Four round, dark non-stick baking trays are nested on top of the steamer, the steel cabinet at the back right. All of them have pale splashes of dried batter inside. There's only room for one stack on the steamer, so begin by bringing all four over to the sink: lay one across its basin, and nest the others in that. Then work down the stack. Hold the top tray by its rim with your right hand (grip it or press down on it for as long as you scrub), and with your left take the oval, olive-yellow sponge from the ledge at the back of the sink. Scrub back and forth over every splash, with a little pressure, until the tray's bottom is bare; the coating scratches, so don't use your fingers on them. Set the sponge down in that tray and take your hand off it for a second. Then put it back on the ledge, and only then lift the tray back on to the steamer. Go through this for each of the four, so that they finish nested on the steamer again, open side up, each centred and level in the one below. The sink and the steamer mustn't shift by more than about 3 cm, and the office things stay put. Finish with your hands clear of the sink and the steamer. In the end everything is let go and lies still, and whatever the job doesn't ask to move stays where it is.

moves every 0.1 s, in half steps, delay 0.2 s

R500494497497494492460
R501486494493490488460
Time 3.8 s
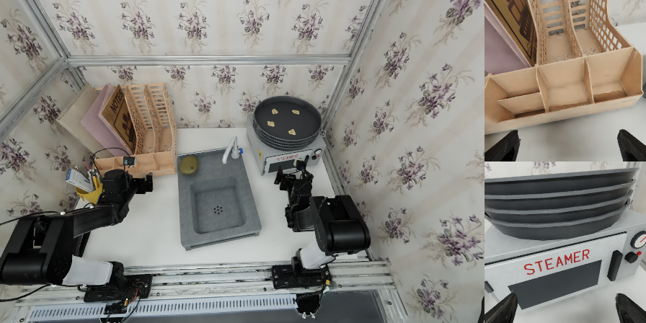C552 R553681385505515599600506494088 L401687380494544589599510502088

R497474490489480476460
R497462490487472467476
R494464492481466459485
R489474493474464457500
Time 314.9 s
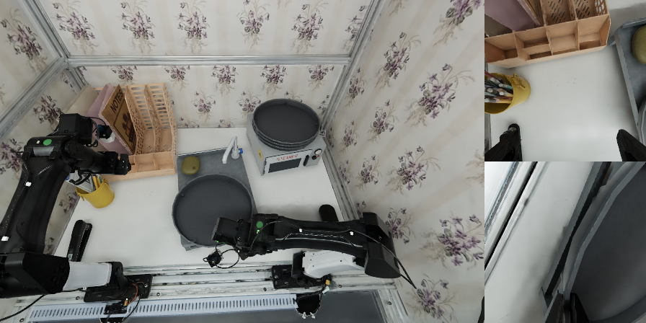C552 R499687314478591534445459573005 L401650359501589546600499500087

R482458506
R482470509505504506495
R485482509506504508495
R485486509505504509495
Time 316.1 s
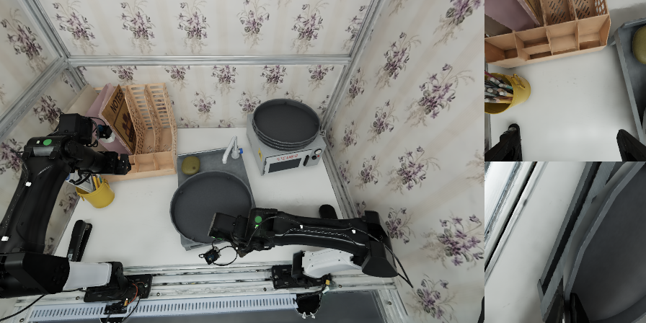C552 R497681314478591534446459574005 L401650359501589546600499500087

hold
hold
hold
hold
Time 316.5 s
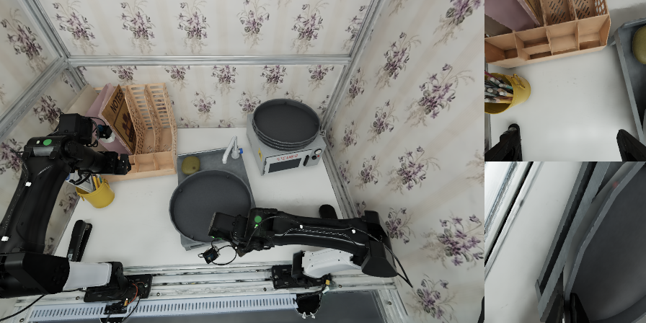C552 R497681315478591535446459574005 L401650358501589546600499500087

R500492490
R500482480
R499466463
R503456452
R508446445499500493496
R515440448501504492495
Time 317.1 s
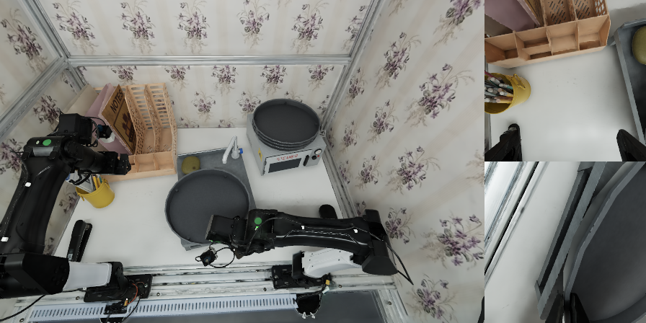C552 R494676310474590535446457573005 L401650358501589546600499500087

R523418464504502492495
R531398481508502494495
R545386516514500495495
R558388539516500495495
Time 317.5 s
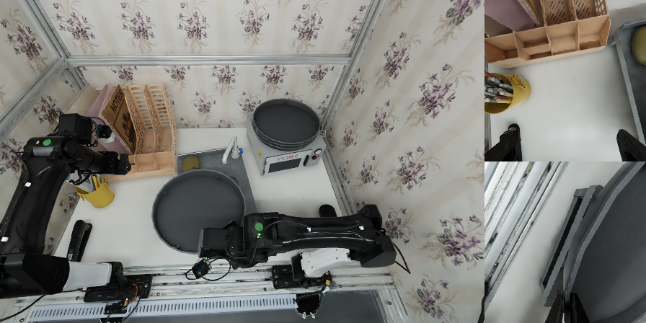C552 R492661302470589534447455571005 L401650358501589546600499500087

R572432560513502487495
R580468574509506483495
R583492577505508481495
R562498548502500483495
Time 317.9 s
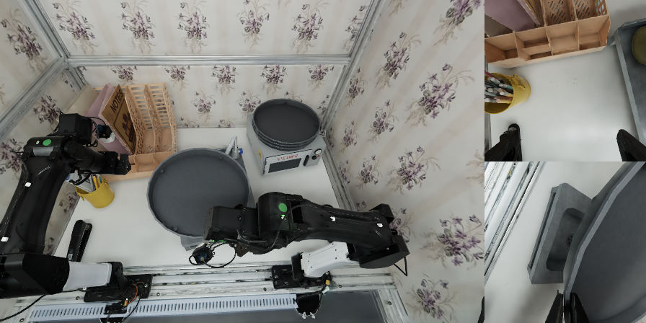C552 R498645312470586542453449572005 L401650358501589546600499500087

R552502541499496488495
R549504543497496492495
R554504557495498496495
R541504539
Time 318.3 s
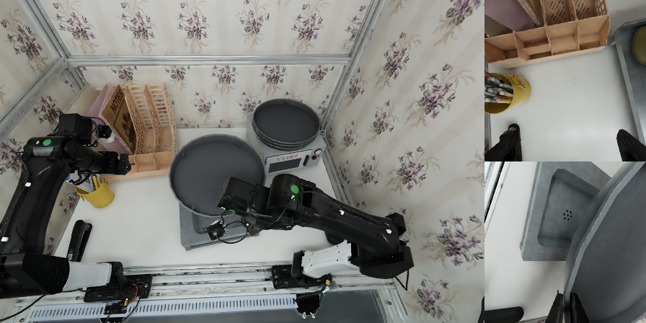C552 R506644321477587544454451574005 L401650358501589546600499500087

R533508535496492498495
R528512542496492498495
R534514557494496499495
R526512543496494501495
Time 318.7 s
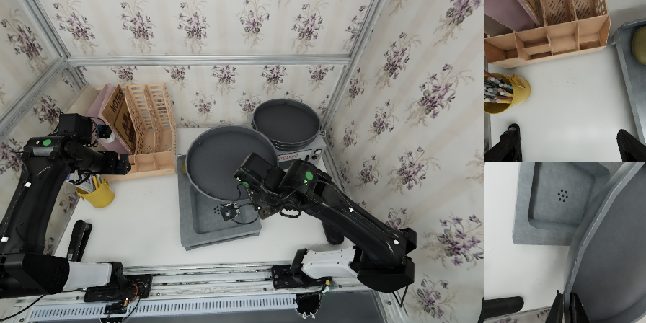C552 R514643331480587545459451577005 L401650358501589546600499500087

R519512541496490501495
R517512548496490501495
R525512562494494502495
R514510547497494502495
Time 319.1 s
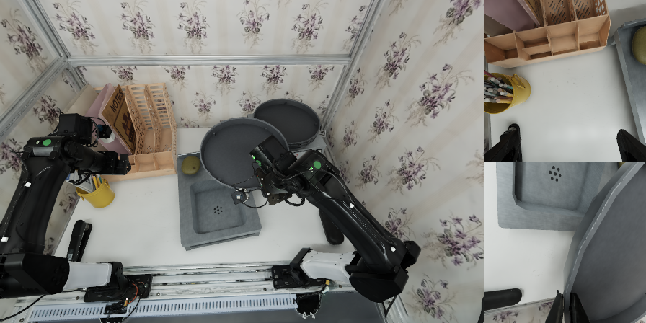C552 R521644340484588545463452580005 L401650358501589546600499500087

R510504548498492504495
R511496553501492507495
R520496568499496508495
R515496555501496507495
